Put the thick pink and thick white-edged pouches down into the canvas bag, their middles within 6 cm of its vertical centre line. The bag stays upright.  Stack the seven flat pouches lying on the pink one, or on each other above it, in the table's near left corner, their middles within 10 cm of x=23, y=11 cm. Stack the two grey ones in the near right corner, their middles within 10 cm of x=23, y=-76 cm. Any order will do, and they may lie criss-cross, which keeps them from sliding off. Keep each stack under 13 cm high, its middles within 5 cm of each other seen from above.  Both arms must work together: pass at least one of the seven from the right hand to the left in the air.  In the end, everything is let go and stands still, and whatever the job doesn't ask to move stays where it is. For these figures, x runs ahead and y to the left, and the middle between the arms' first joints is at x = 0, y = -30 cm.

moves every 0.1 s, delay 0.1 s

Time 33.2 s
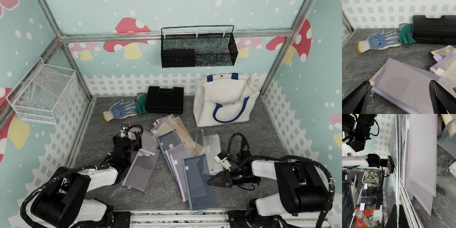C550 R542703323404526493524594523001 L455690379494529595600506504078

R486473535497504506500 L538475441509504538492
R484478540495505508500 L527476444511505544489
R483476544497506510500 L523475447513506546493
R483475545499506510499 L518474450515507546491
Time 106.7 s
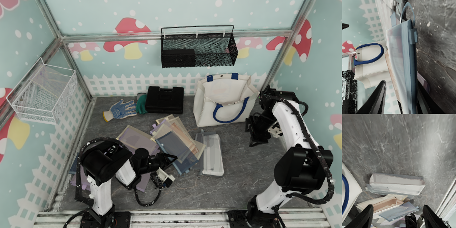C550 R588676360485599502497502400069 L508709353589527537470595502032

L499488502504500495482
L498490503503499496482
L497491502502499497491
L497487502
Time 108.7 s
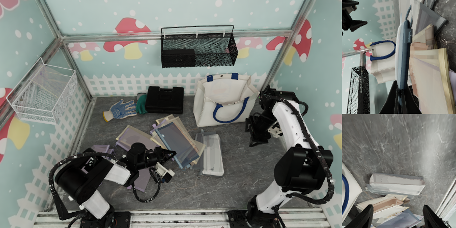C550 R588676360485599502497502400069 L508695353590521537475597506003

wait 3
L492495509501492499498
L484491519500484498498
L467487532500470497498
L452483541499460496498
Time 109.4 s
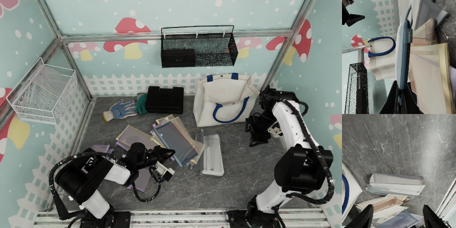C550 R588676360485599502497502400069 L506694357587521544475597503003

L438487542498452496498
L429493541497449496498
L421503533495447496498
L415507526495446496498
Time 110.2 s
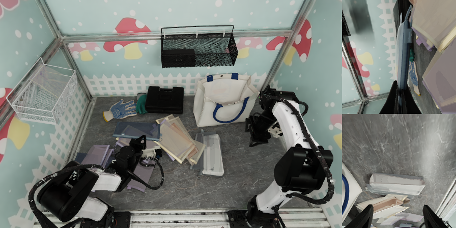C550 R588676360485599502497502400069 L467691375519520596491598482003

L406511475497445496498
L407514466497445496498
L411522454496445497498
L413527446495445497498
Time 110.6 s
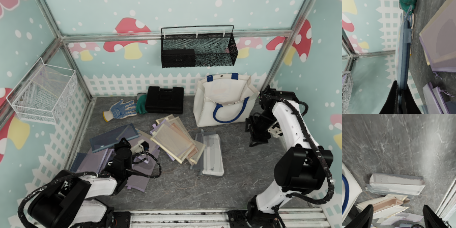C550 R588676360485599502497502400069 L441693371471522593507598479003

L428533444495451498498
L440535446496458500498
L460533459497471502498
L473530471498482503498
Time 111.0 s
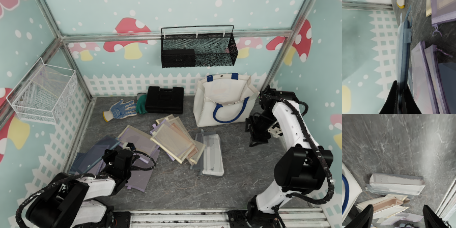C550 R588676360485599502497502400069 L422702359436529571521596481003

L484520480501489503498
L490509487503493502498
L493501493505495501498
L494500494505496502498
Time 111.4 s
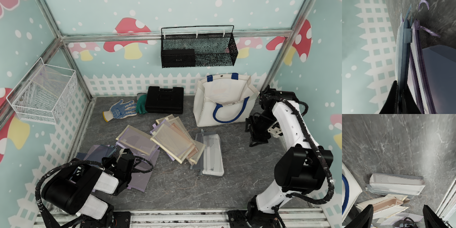C550 R588676360485599502497502400069 L418710355430531564522595479003

L493501492503496503498
L493499491502496503498
L494496492502496503514
L494496492501496503508
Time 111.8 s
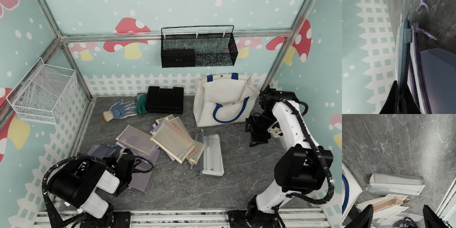C550 R588676360485599502497502400069 L418711355430530564523595481004

L493498492497497499511
L493500492493497494500
L494502494489498490511
L497508496485499488508
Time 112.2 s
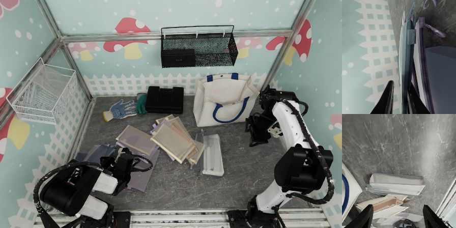C550 R588676360485599502497502400069 L417709355429533563528594483017

L498517493480501487511
L499520490479502487507
L504515486483502490500
L511508483488502494500
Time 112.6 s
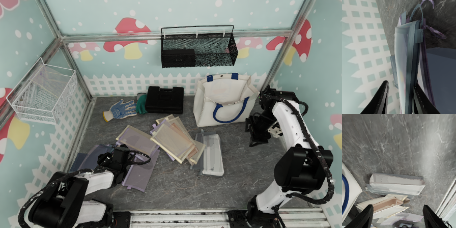C550 R588676360485599502497502400069 L416710355434549557541587473029

L518500478492502498500
L522494475494501500500
L513493479496499501500
L501495483497496503500
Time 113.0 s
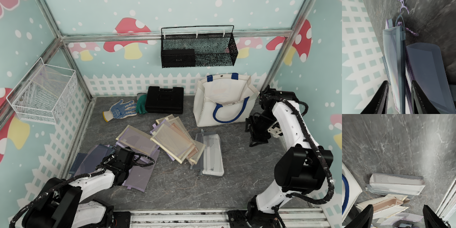C550 R588676360485599502497502400069 L424710352440556557544583465029

L493498486497496504500
L493498490498497504500
L495496494499498504500
L495496496499499503500
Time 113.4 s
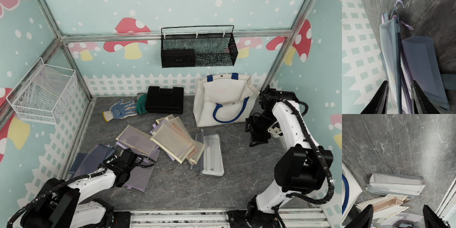C550 R588676360485599502497502400069 L423711349438557554545582465029

L497496497
L499496499
L500498500
hold
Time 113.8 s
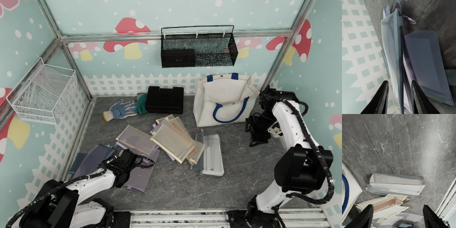C550 R588676360485599502497502400069 L422710348436556553544583465029

hold
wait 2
L511496508502504501500
L521492514503507501500
L547488526507513501500
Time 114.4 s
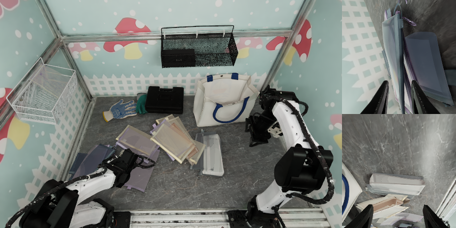C550 R588676360485599502497502400069 L424709349437555555543583464029

L566486533510517501500
L600488531515523501508
L622488525520526500508
L636489503522528499508
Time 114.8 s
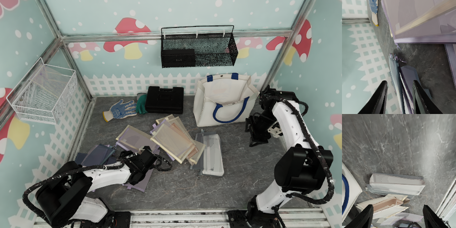C550 R588676360485599502497502400069 L451705358452549573529587461035

L636489486523527497505
L618491468521523497505
L599494460519519497500
L568506464515513498500
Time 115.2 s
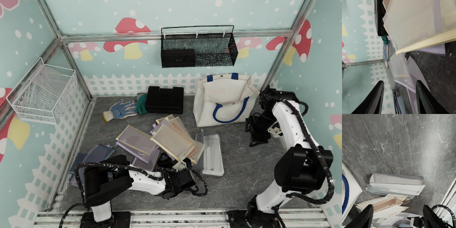C550 R588676360485599502497502400069 L497703352483533593517594470043

L547516472512509499500
L520523491508503500500
L505524506505500499500
L499514510503498498500
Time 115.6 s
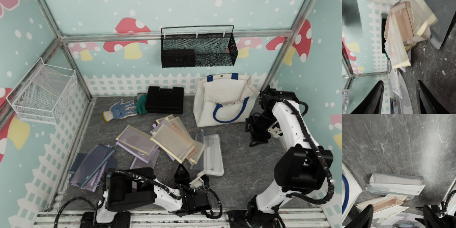C550 R588676360485599502497502400069 L514708342496523597514597478043

L496509509502498499500
L495506506
L494507504
L492508504
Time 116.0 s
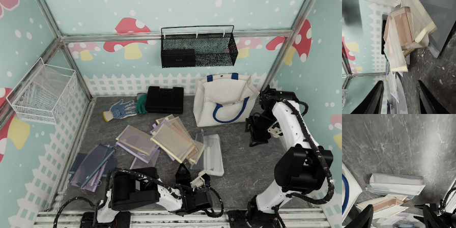C550 R588676360485599502497502400069 L516709343496521598518596480043

L492508504500499503500
L492508503500499503500
L494505502
L498502501
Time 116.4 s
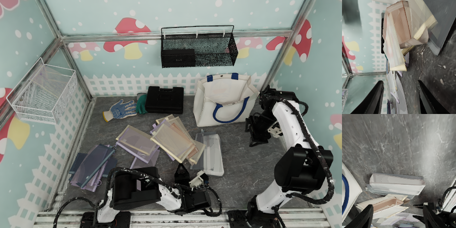C550 R588676360485599502497502400069 L514711344495521598515597480043

hold
hold
hold
L501500504500499500500
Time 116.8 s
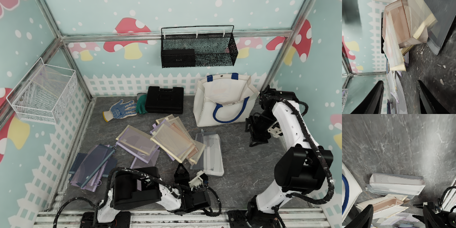C550 R588676360485599502497502400069 L514711345495521598515597480043

L502501508500498500500
L502503517
L503503524
L504501528
L504502528
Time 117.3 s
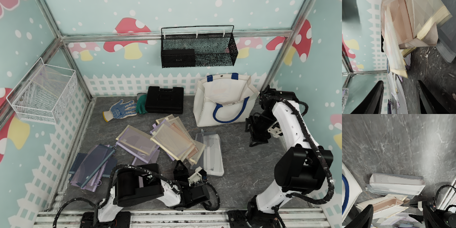C550 R588676360485599502497502400069 L512712350491520598514597482043

L509501518499503498500
L512500510499504497500
L513499503499505497500
L511500501498505497500
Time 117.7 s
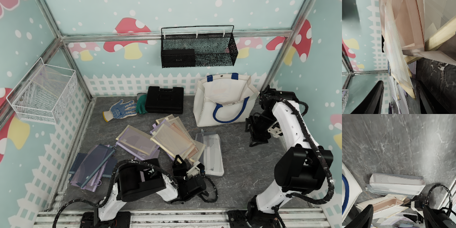C550 R588676360485599502497502400069 L511713356489519598514598483043

L508497501498504497500
L506493501499503497500
L505489500500503496500
L506485500502503494500
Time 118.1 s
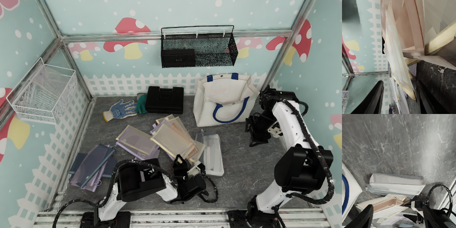C550 R588676360485599502497502400069 L511712357490519598513598483043

L507483500503502492500
L508480501504502490500
L508478501505501490493
L507478500506501490493
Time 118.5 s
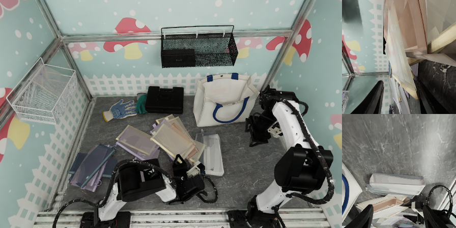C550 R588676360485599502497502400069 L511711357491517598514598484042

L508478500506501490491
L508478500506501490495
L508480500506501490493
L507482500506501491495
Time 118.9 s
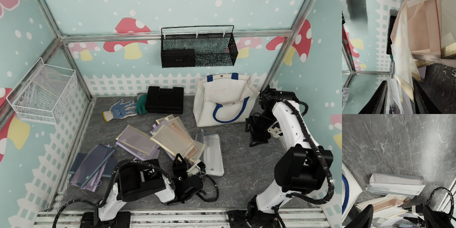C550 R588676360485599502497502400069 L512707357492512599520597489031

L507484500506502491492
L506487500505502492494
L506487500505502493492
L507486501505502493495
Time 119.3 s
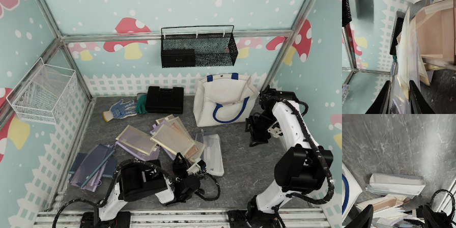C550 R588676360485599502497502400069 L512704357492508599525597495021

L507486501506502492493
L507487501506502493495
L506486502506502492493
L507484503506502492500
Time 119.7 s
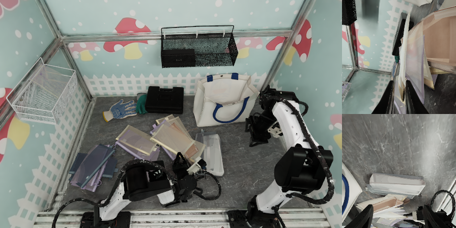C550 R588676360485599502497502400069 L512702358491503600528596499012

L508483503505502492490
L508484502504503493492
L513486505503503494500
L518488509502503495500
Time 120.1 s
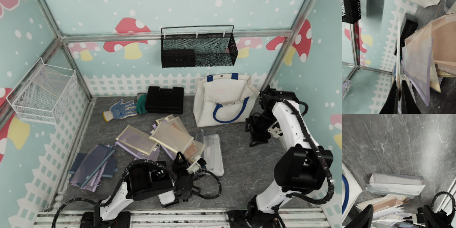C550 R588676360485599502497502400069 L512700358490500600531595503003

L524487513502503495500
L527488515501504497498
L527484514500504499498
L527480512500505500498
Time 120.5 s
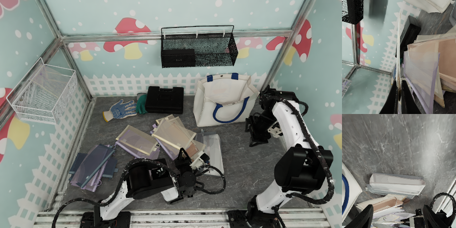C550 R588676360485599502497502400069 L516697362488500599534594504003

L524471509500506499499
L521461507501506498498
L517463505502506496498
L515471503502506495498
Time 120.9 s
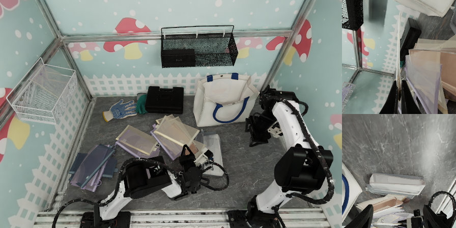C550 R588676360485599502497502400069 L520691364488500599531595504003

L512482502501505496498
L511485502501505497498
L511483502502505495498
L511482502502505494498
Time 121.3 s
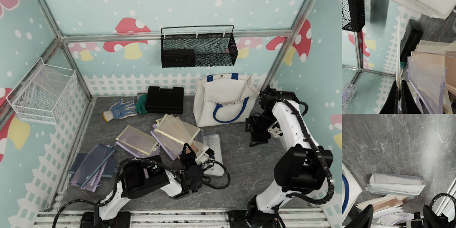C550 R588676360485599502497502400069 L520691364488501599529596503003

L510483501502505494498
L508487501502504495498
L504493500501502497498
L502499500
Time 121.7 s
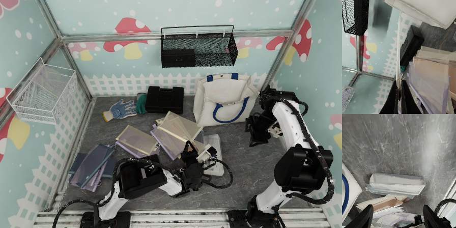C550 R588676360485599502497502400069 L523687365492500600534594503003

hold
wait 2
R491508499 L490502501499498501498
R482517499 L480503503498495501498
R463535495500502500500 L460506504496491503498
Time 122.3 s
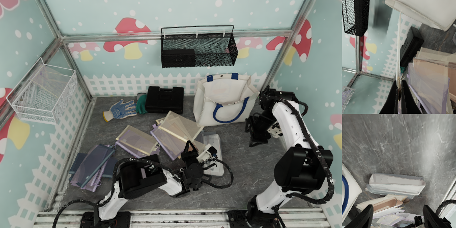C550 R587677360485599501497501400069 L522686365493500600535594503003

R448546494502503500500 L444510505494488505498
R441554492504505500500 L428514502492484507498
R441557495507508500500 L420517500490482508498
R458554503508509500500 L420519495490481509498
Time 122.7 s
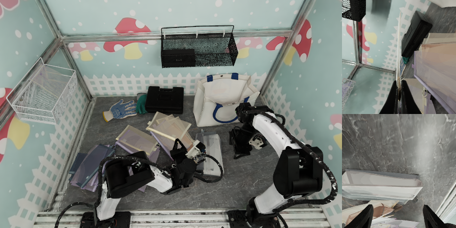C550 R571694352486599494501494400069 L506686367482504598534594502003

R473549510509509501500 L423522491490482510498
R488536517509508501500 L426525487490483512498
R494530517508506501500 L426526484489483513498
R497525514506504501500 L423523479490482514498
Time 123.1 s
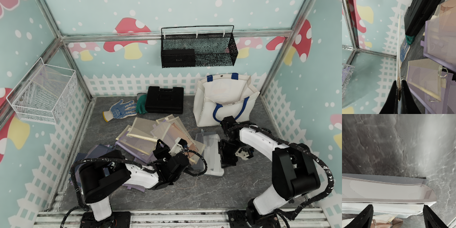C550 R562709350485599498496497400069 L486689367467512594532595499003

R498522509504503500500 L420520475490482514498
R498516507503502500500 L411519467489480515498
R498513505 L403519461488478516498
R499512504 L399518452486477517498
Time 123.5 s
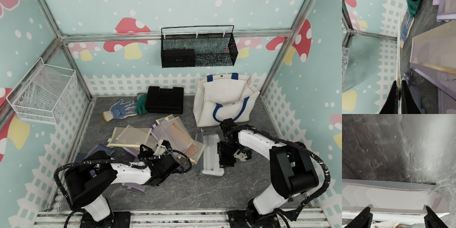C550 R562713352485599501494500400069 L464693362450519584528596496003

R499511504 L398517444485477517498
R506511503500495499500 L413514447486481515498
R513511504500490499500 L429512452488484513498
R520511504500485499500 L456513468492491511498
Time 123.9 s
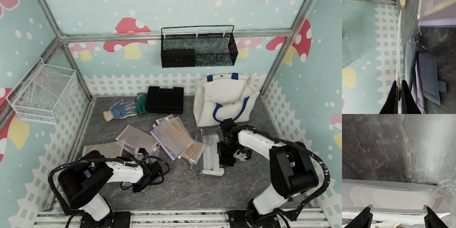C550 R562713352484599502496501400069 L434701347428523566522597489003

R525510504500481498500 L475515480494496509498
R526509504500481497500 L486513489495499509498
R526509503500481496500 L490511492496500508498
R520508501499486496500 L492508494497500507499
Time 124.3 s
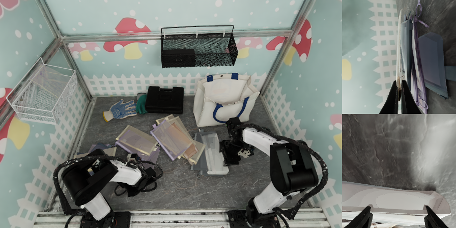C550 R567713354481598501509503400069 L430704344425523562520597488003

R514508499499491496500 L492507494497500506498
R510495498499494495500 L492505494497500506498
R508482498499496495500 L492503494497500506499
R512458500498497496500 L492503494497500506514
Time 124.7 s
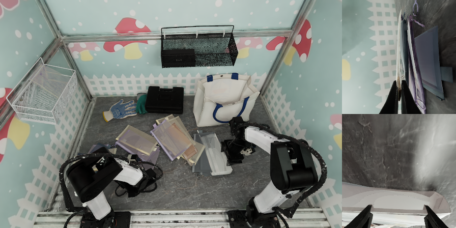C550 R570713355481598500517503401069 L430706344425523562519597487003

R514437503499498497500 L492503494497500506508
R516427503 L491502495494500502512
R518428498 L490500495489501499505
R515448489496498498500 L492501496487502495512
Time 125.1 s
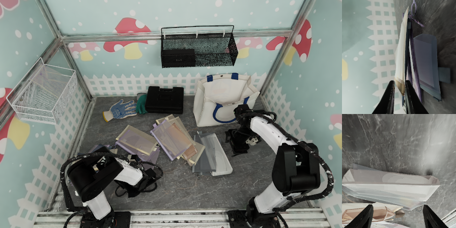C550 R573695360483598503517506402069 L429707344425525561522597488015

R512465486494498498500 L497503498485503494508
R507483485494498498500 L497510498482504495512
R505491488495498498500 L495513497481504495508
R504496493497499498500 L495514497482504494512
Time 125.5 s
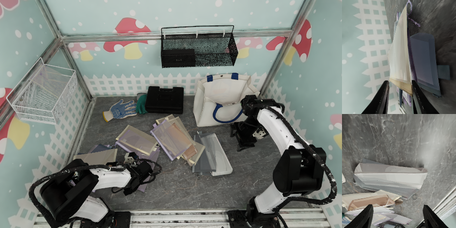C550 R575684359483599501518504402069 L428707344429540558535592480030

R504497496 L497514497482505493509
R503497499 L503509493485505497505
R503497500 L508504488489505500500
R503497501 L516497481492504503500
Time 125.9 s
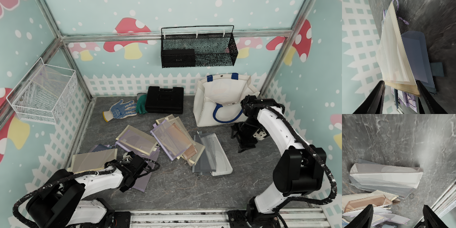C550 R576684357484599498518501402069 L428710344435554554544584469040

R502498501 L522489476495502503500
L513490479496499504500
L498493482497496505500
L487496486497496506500
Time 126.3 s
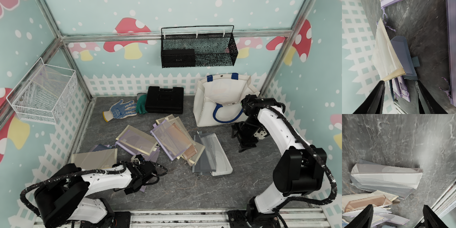C550 R576683357485599498519501402069 L437708340439556556544583465040

L489497490496498506500
L492497493497500506500
L494498495497500506500
L495498496497501505500
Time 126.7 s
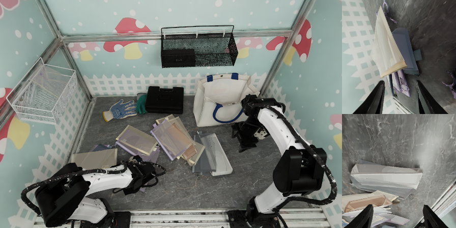C550 R576683357485599498519501402069 L435708338436556553544583466040

L497498498498501504500
L499498500
L500498501
L501498502
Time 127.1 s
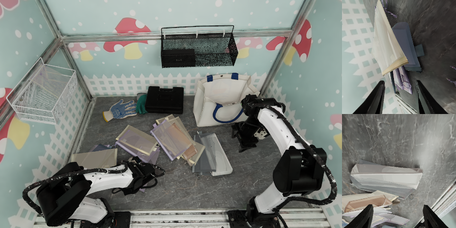C550 R576683357485599498519501402069 L434708337434555552542583464040

L501499502
L501499502
L501499502
hold
hold
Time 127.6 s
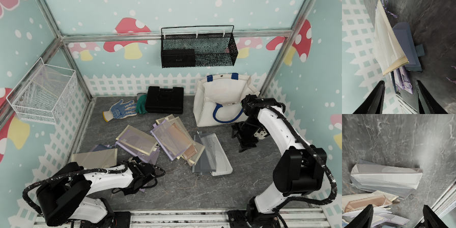C550 R576683357485599498519501402069 L434708337434555552541584464040

hold
L508496510502507499500
L514493520503514498500
L523490529505521496500
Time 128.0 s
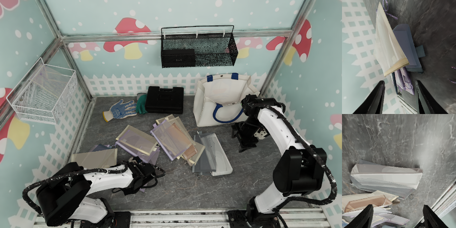C550 R576683357485599498519501402069 L435707338436554554539584462040

L528489534506526496500
L534492536506531497506
L539494537506534497506
L550494538507539496506
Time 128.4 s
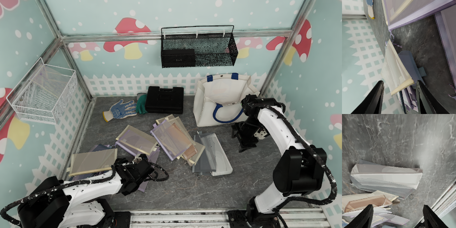C550 R576683357485599498519501402069 L442704347454553571532585457044

L561493539508543494500
L571490536510548491505
L577487532512551489500
L580485522513554488505
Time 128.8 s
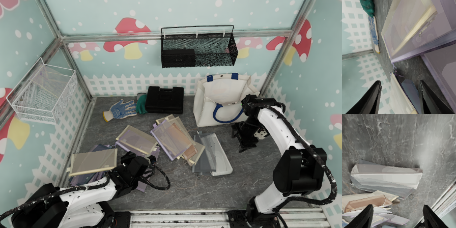C550 R576683357485599498519501402069 L456705356485552584515585450051

L582482514514555487500
L581480503515556485505
L580478494516556484500
L572485488516553484500
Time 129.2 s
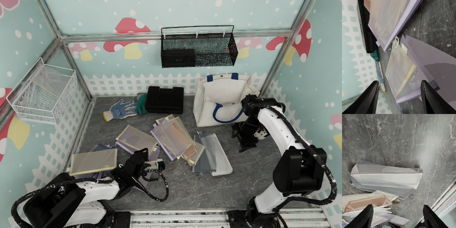C550 R576683357485599498519501402069 L475708359528549583497586450057

L566490485516548484500
L551491490514535486500
L539485497514523486500
L526478500512514488500
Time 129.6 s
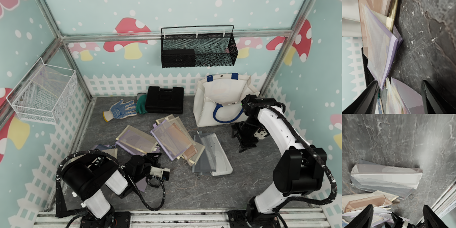C550 R576683357485599498519501402069 L490715357560544567485588456058

L517479500510510490500
L512480497507508492500
L509481497506506493500
L508483497505505493500
